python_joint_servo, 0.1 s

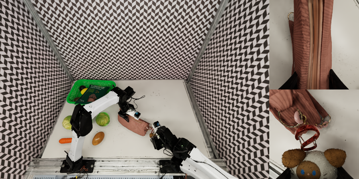R joints 45 32 26 -49 5 19, 142 -185 93, 46 33 -83, 43 -89 -12, 57. L joints -41 122 107 -72 21 84, 281 -18 108, -21 -30 -93, -82 58 0, 49. Camera -110 -61 890, 64 1 -77, 0 -100 -1
right.servo_j([0.785, 0.556, 0.452, -0.848, 0.093, 0.329])
right.gripper.move(0.057)
left.servo_j([-0.714, 2.125, 1.870, -1.263, 0.369, 1.461])
left.gripper.move(0.049)

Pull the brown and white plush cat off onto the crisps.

right.gripper.move(0.051)
left.servo_j([-0.715, 2.130, 1.869, -1.261, 0.375, 1.459])
left.gripper.move(0.084)
